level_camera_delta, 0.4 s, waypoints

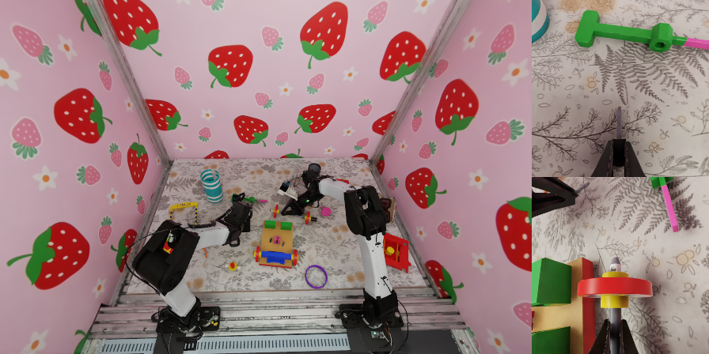R 95 830 531, -76 63 -16, 21 47 86, 10. L -102 827 487, 1 75 66, 100 -4 3, 10. Camera 863, 1 74 67, 100 -1 0

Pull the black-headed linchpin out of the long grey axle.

R502506499499501498490 L495498502503499503490
